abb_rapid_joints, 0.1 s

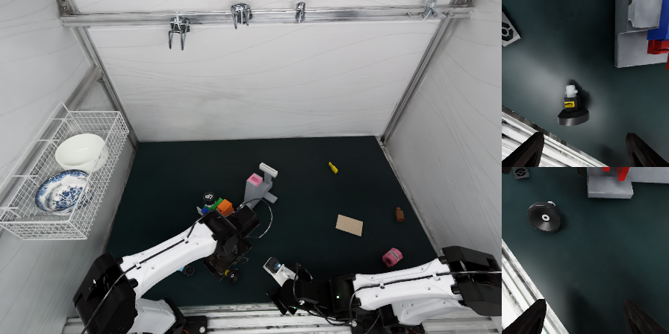R joints 84 76 33 -10 26 26, 103 -2 66, 48 49 -73, 75 -66 5, 75. L joints -49 78 56 -63 -4 -92, 163 138 96, 10 -1 -99, 68 -72 8, 82. Camera -129 82 875, 64 -2 -77, -4 -100 -1
T_ROB_R: MoveAbsJ [84.1,76.2,32.9,-9.8,25.6,26.3], vmax, fine, tool0;
T_ROB_R: g_MoveTo 74.6;
T_ROB_L: MoveAbsJ [-49.1,77.8,55.5,-62.9,-4.0,-91.9], vmax, fine, tool0;
T_ROB_L: g_MoveTo 82.0;

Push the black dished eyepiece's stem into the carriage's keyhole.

T_ROB_R: MoveAbsJ [82.4,66.3,25.2,-11.5,28.2,26.8], vmax, fine, tool0;
T_ROB_R: g_MoveTo 75.3;
T_ROB_L: MoveAbsJ [-50.5,79.8,54.6,-63.6,-1.1,-97.1], vmax, fine, tool0;
